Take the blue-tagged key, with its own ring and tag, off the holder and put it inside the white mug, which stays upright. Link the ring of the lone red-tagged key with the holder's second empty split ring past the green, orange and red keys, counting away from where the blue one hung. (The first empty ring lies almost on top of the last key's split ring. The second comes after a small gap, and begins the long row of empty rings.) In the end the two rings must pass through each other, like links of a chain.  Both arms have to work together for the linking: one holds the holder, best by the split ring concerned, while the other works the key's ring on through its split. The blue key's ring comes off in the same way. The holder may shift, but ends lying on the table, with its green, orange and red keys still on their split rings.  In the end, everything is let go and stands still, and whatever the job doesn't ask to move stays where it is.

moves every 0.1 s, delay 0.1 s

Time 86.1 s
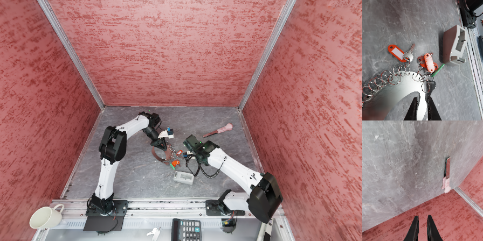C551 R541689341532580552484451586011 L480705352559569459493454412012

hold
hold
hold
hold
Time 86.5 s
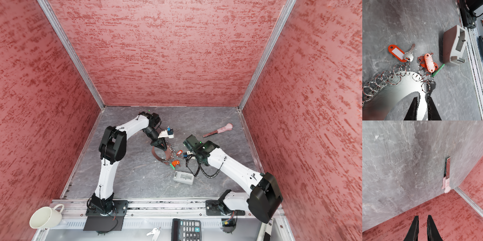C551 R541689341532580552484451586011 L480705352559569459493454412012

hold
hold
hold
hold
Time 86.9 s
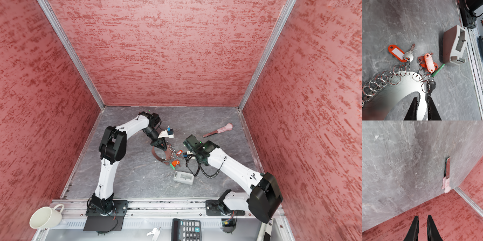C551 R541689341532580552484451586011 L480705352559569459493454412012

done
